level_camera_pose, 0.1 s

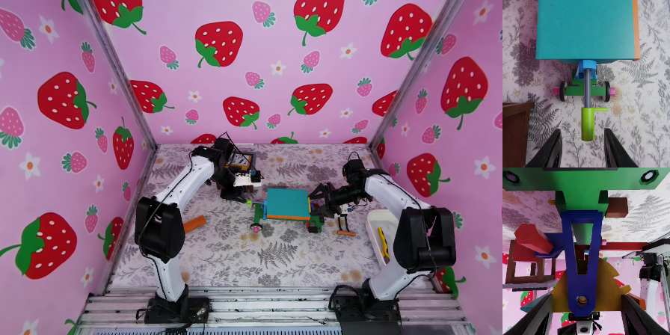R 217 740 431, -79 62 4, -7 -3 -100, 67. L -33 714 457, 52 86 -4, -8 0 -100, 40. Camera 885, -1 77 64, 100 1 0
R554685358421562504493497400067 L492679364552586496492500400040

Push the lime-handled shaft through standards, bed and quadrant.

R554685358421562504493498400027 L490680364550587495492500400040
